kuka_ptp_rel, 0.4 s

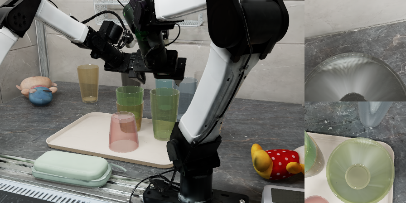R joints 47 62 50 -43 27 33, 247 -154 188, 67 6 -74, 9 -100 1, 91. L joints -25 127 95 -3 -9 -6, 576 71 128, 80 -20 -57, -24 -97 1, 91. Camera -551 -403 403, 90 31 -31, 32 -95 0

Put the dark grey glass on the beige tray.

R: PTP_REL {A1 -12.26, A2 3.78, A3 0.27, A4 10.24, A5 -7.10, A6 -10.62}
R: GRIP(92.2)
L: PTP_REL {A1 0.16, A2 2.10, A3 2.32, A4 -0.20, A5 0.13, A6 0.08}
L: GRIP(92.2)
